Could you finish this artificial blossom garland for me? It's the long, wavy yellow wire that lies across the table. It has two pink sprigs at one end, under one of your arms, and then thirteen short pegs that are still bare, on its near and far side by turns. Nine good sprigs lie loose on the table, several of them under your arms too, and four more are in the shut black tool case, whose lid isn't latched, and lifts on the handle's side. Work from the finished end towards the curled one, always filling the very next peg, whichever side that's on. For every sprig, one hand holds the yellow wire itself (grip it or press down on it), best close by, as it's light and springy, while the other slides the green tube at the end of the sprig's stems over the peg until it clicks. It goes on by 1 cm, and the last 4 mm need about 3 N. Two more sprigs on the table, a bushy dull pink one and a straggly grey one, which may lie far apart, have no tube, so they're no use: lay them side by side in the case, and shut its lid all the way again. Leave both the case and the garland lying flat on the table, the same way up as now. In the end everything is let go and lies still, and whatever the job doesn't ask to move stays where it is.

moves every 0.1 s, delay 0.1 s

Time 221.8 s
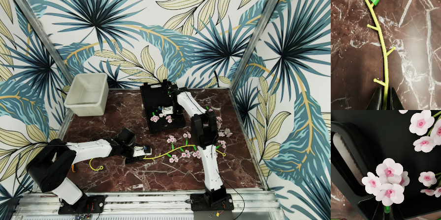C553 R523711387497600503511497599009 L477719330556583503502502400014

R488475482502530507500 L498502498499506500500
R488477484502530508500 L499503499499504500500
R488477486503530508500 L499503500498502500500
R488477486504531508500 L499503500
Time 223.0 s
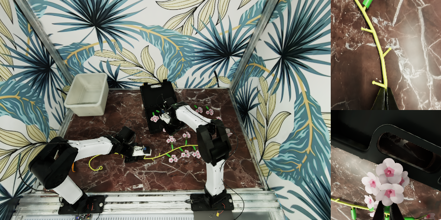C553 R512709360486599503583510555009 L476719329556583498494502400004

R484479492509531510500 L486515492496499508496
R485480493510531510500 L486514493496499508496
R487481493510531509500 L486514493496499508496
R488483488508531508500 L486514493495498508496
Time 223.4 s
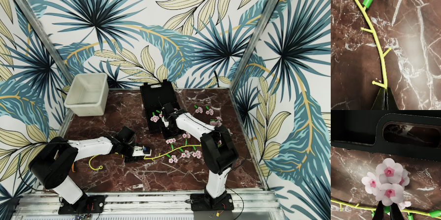C553 R508709354482598511593514534009 L476719329556583498493503400004

R487487491509532508500 L486514493495498508496
R488489495511533508500 L486514493495498508496
R489496497512533508500 L486514492495498508496
R489499499513532508500 L486514492495498508496
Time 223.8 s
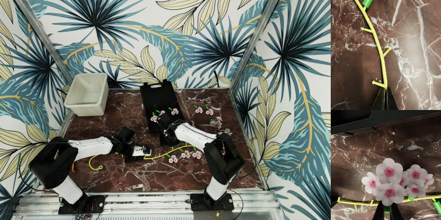C553 R504711346481596520598518506009 L476719329556583498493503400004

R493498500510525506500 L487514493495497508496
R496500504508519505500 L486514493495497508496
R495496514511515505500 L486514493495497508496
R495497514511511504500 L487514492495497508496
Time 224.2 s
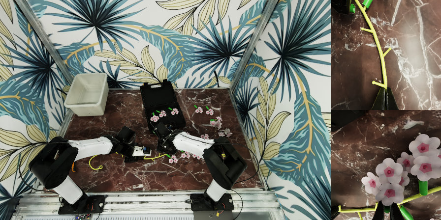C553 R502716341483596524597520488009 L476719329556583498493503400004

R495497512510509503500 L487514492495497508496
R495495514509507503500 L487514492495497508496
R496495513508506503500 L487514492495497508496
R496495510507504502500 L487514492495497508496
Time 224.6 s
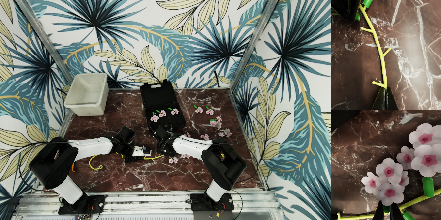C553 R501718340482595527596523483009 L476719329556583498493502400004

R496497507507503501500 L487514492495498508496
R496497506506502501500 L487514492495498508496
R497496507506502501500 L487514492495498508496
R498494510506502501500 L487514492495498507496
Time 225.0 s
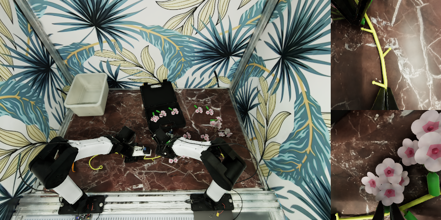C553 R500720338482594528596523483009 L476719329556583498493502400004

R498492511506502500500 L487514492495498507496
R499492511506502500500 L487514492495498508496
R499492511506502500500 L486514493495497508496
R499492511506502500500 L486514493496497508496
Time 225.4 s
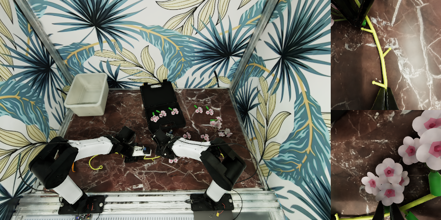C553 R500720338482594529596524483009 L476719329556583498493502400004

R499492510505502500500 L486514493495497508496
R499493508504501501500 L487514492495498508496
R498494506503501501500 L487514492495498508496
R497494505 L487514492495498508496
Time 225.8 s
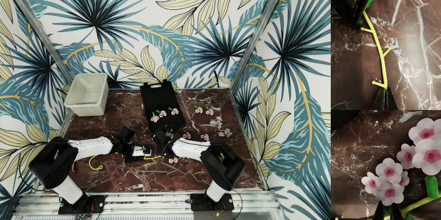C553 R501720340483593532596523482009 L476719329556583498493502400004

R498495503 L487514492495497508496
R498495502 L487514492495498508496
R497495502 L487514492495498508496
R497495502 L487514492495498507496
R498496501 L487514492495498508496
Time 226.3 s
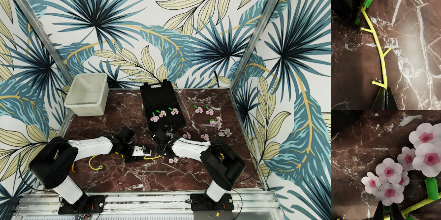C553 R500719341483593533595524482009 L476719329556583498493502400004

R499498500 L487514492495498508496
L486514493496497508496
L486514493495497508496
L487514492495498508496
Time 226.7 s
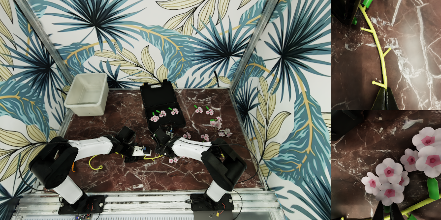C553 R500718341482592534595525482009 L476719329556583498493502400004

R497500498 L487514492495498507496
R494500498 L487514492495498507496
R492500498 L487514492495498508496
R492500498 L486514493496497508496
R497503498 L486514493496497508496
R501506498498500498500 L486514493495497508496
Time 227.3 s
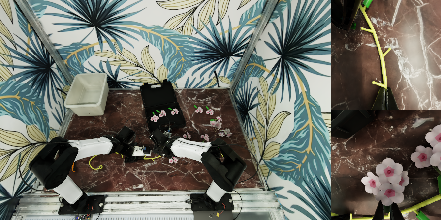C553 R496716341480591535595528483009 L476719329556583498493502400004

R504508498498500497500 L487514492495498507496
R505508498498500497500 L487514492495498507496
R505508498497500497500 L487514492495498508496
R505508498497500497500 L486514493496497508496
R505508498498501497500 L486514493496497508496
R503506498 L486514493495498508496
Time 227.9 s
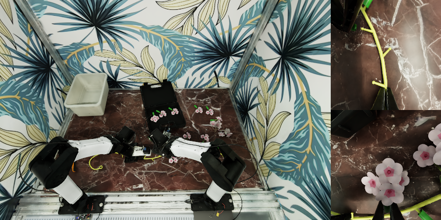C553 R496717340481592534595526483009 L476719329556583498493502400004

R502503499 L487514492495498507496
L487514492495498507496
L486514493495497508496
L486514493496497508496
R501502500 L486514493496497508496
R501503499 L487514492496498508496
R501502499 L487514492495498507496
R501502499 L487514492495498507496
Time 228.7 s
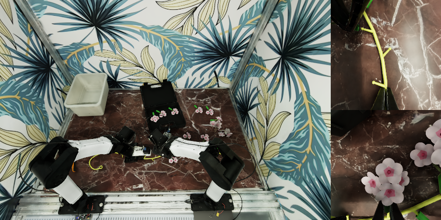C553 R497718340482593533595525482009 L476719329556583498493502400004

R501502499 L487514492495498508496
R501502499 L486514493496497508496
R501502499 L486514493496497508496
R501502499 L487514493496498508496
R501502499 L487514492495498507496
L487514492495498507496
L487514492495498508496
L486514493496497508496
L486514493496497508496
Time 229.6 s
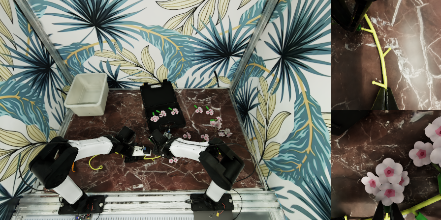C553 R497718340482593533595525482009 L476719329556583498493502400004

R499500497498499501500 L487514492495498508496
R498502494496499501500 L487514492495498507496
R496502491495498502500 L487514492495498507496
R496503490494498502500 L487514492495498508496
R497503491495498502500 L486514493496497508496
R498502492496499501500 L486514493496497508496
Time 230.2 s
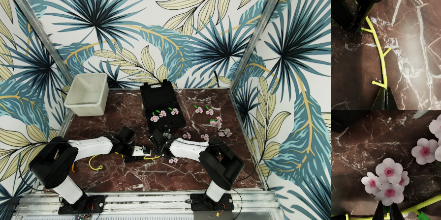C553 R497719339481593532595526482009 L476719329556583498493502400004

R498502494496499501500 L487514493496498508496
R498501494497499501500 L487514492495498507496
R499501494497499501500 L487514492495498507496
R498501495497499501500 L487514492495498508496
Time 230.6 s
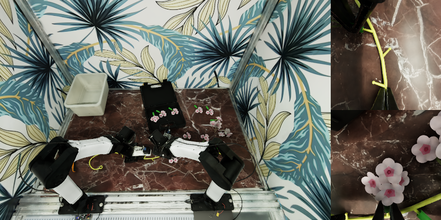C553 R497719339481593531595526482009 L476719329556583498493502400004

R499501495 L486514493496497508496
R499501497 L486514493496497508496
R499500498 L486514492495498508496
L487514492495498507496
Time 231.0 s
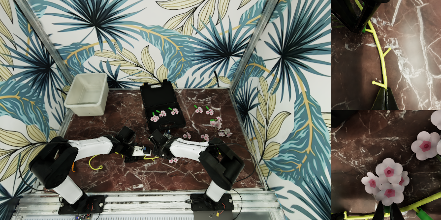C553 R497719338481594529595525482009 L476719329556583498493502400004

L487514492495498507496
L487514492495497508496
R499500493500500499500 L486514493496497508496
R499501486501499497500 L486515493496497508496
R500505477497497497500 L488513498497497507496
R500507471494496497500 L490511502499495506496
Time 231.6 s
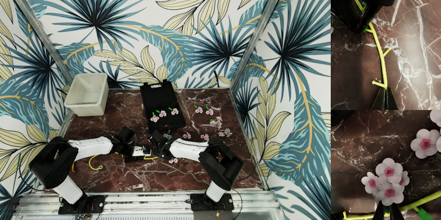C553 R496720336482594531595524482009 L476719329556583498492502400004

R501508468491496499500 L490510505500495506496
R501508469490495499500 L490510506500494506496
R501509465488494499500 L492508510502493505496
R501510462487493498500 L493507514503492505496
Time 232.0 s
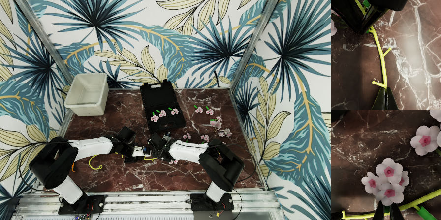C553 R496719336482593531595524481009 L476719328556583497492502400004

R501511460486493498500 L493506517504491504496
R501512457484492498500 L494505519505491504496
R502513454483491498500 L495504522506490504496
R502514452482491498500 L496503525507490503496
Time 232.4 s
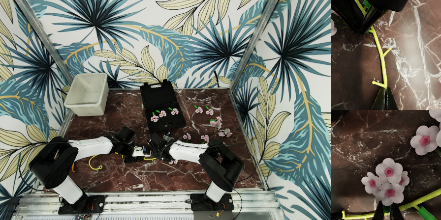C553 R496719336482593532595524481009 L476719328556582497491502400004

R502515449481491498500 L496502527507489503496
R502515448481490498500 L496502528508489503496
R502515449481490498500 L497502528508489503496
R502515450481490498500 L497502528508488503496
R502515450481491498500 L497502529508488503496
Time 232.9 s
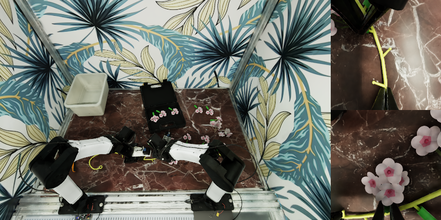C553 R497720335482593532595525481009 L476719328556582496491502400004

R502515450481491498500 L497502529508488503496
R502515450481490498500 L496502529508488503496
R502515451481490498500 L496502529508488503496
R502515451481490498500 L496502529508488503496
R502515451481490498500 L497502529508488503496
R502513458484492498500 L495503525506489504496
R501510465487493498500 L494505520505490504496
R501506478491495499500 L492508513502491505496
R501502491496497499500 L490510506500493506496
R500498500500498499500 L488513501498494507496
R500495510503499500500 L487515495495495508496
R500496508503499499506 L487515495496495508496
R500496508503499499506 L487515495496495508496
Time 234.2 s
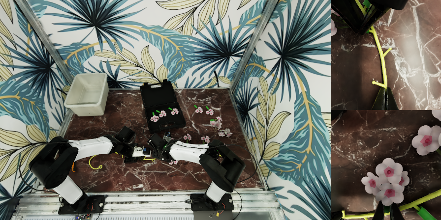C553 R496720335482593531595525481010 L476719328556582496491502400004

R499496506 L487515495496495508496
R500496507 L487515495496495508496
R500496506 L487515495496496508496
R500496506 L487515495496496508496
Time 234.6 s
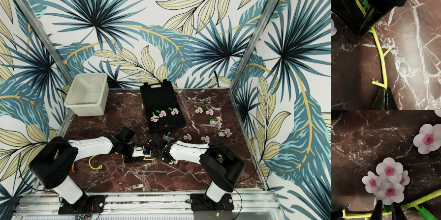C553 R496719335481593531595525482014 L476719328556582496491501400004

R502485502 L487514495496496508496
R504474497 L487515495496496508496
R514464496 L492508499498496505514
R523456498503499499500 L497501502499497502511
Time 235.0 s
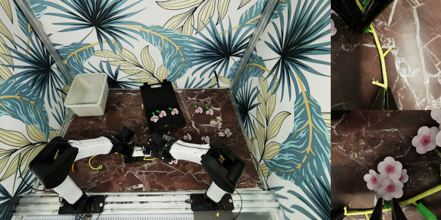C553 R497715335482593531595524482014 L476719328557582496491501400005

R525461499502499499500 L500498504500497500508
R531475507501497497500 L502496505501497501505
R536488513500495495500 L504494505501497501505
R540494518499493495500 L506492505502497501500
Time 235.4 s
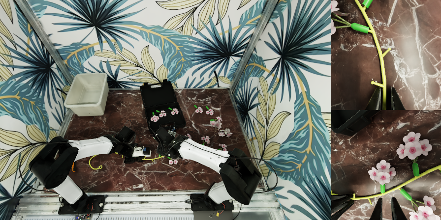C553 R504706337482593533595525483014 L476719328557582495492500400017

R528494513500492497500 L506492506502497501500
R524493515501490498505 L505487506
R524492518502489499505 L504482506
R529492524502489499500 L503477506
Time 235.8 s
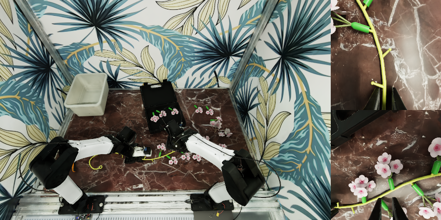C553 R516706343485594530597519488019 L476719328554584495494498400018

R523492520502491499500 L504477507503499498500
R521494520502490499500 L504473507504499497500
R522497520501489498500 L504471507504499497500
R529499524501489498500 L504468507504499497500
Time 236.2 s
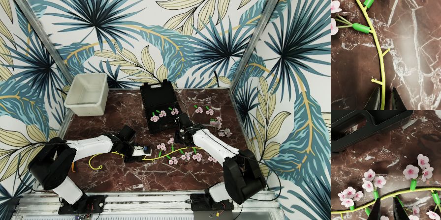C553 R525705350485594531598518492019 L476717327553584494494497400018

R523499520501492498500 L505471508504499497500
R521498520501490498500 L498474508504501497511
R521498523501490498500 L491477508504503497511
R526498528501489498500 L485478509504504497506
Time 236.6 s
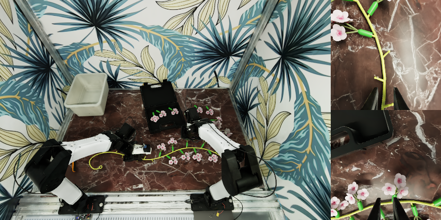C553 R535705358487594531599514499019 L475713328553585494493497400028

R522498521501492499500 L490478509504504496500
R520498521501491499500 L486480508504508495520
R520498523501490499500 L480483508503511495520
R524499530501490499500 L472486509503512495511
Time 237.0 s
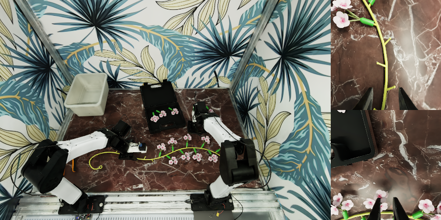C553 R544704367487594530599512505019 L468712330552585493490497401047

R520500523501492499500 L480487506503511495500
R519499523501492499505 L488495502502511495507
R518499525501491499505 L493502500502510495507
R522498532501490499500 L493508501501508495500
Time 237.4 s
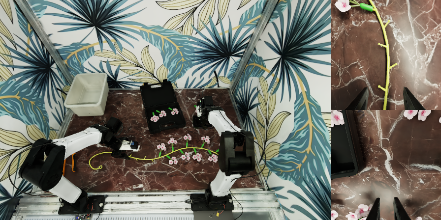C553 R551705375488594531599509509022 L461711332552585490483499401052

R518500524501492499500 L495506503501506496500
R518501523500492499500 L499502500501504496500
R517501524500492499500 L502498498501503496500
R520500533500492499500 L503495498501502496500
